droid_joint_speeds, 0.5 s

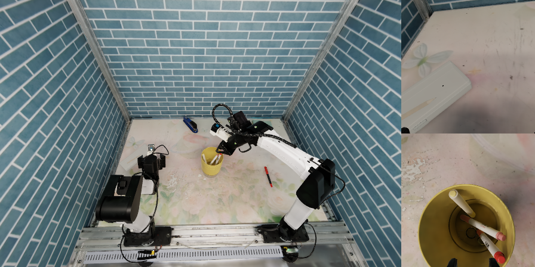R joints 33 100 94 -55 -19 -15, 328 -22 215, 20 52 -83, 82 -55 -15, 24. L joints -3 89 20 45 -17 3, 373 336 88, 88 25 -39, 20 -96 -18, 93. Camera -121 89 876, 64 -3 -77, -2 -100 1

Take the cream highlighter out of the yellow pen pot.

[0.04, 0.11, -0.05, 0.11, -0.02, -0.08, 0.67, 0.00, 0.00, 0.00, 0.00, 0.00, 0.00, 0.00]
